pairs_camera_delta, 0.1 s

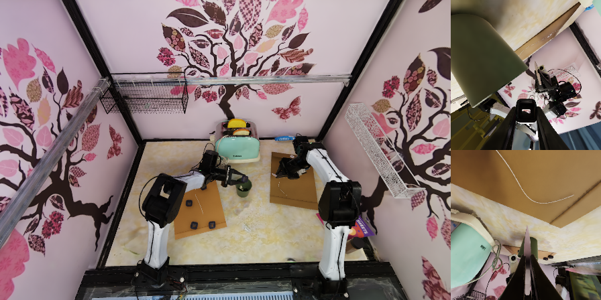R 259 125 933, -48 51 72, 17 86 -49, 9. L 78 136 905, 96 20 19, 19 -98 7, 30. Camera 907, 0 -65 -76

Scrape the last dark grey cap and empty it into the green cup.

R: position x=+23 y=+11 z=+18 rotation rx=+3.9 ry=+10.9 rz=-11.9 grip=-9 | L: position x=-2 y=+7 z=+2 rotation rx=-12.9 ry=+6.6 rz=+3.7 grip=-11
